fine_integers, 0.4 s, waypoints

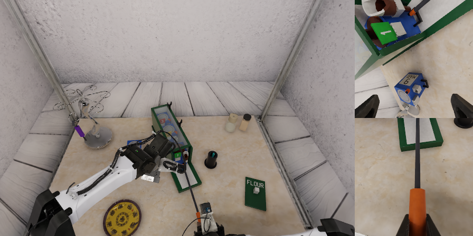R 124 -109 81, 68 17 -71, 19 -98 -5, 20. L 341 60 173, 54 -9 -84, -80 25 -55, 94. Camera -75 5 863, 69 -4 -72, -4 -100 2
12424,-10917,8119,-27914,-2428,-11386,1970,34113,5989,17266,-16136,21383,-5763,9370

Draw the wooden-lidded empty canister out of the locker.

10221,-11749,9373,-28725,-2285,-10553,0,31547,-1462,16871,-7826,25568,-1088,9368
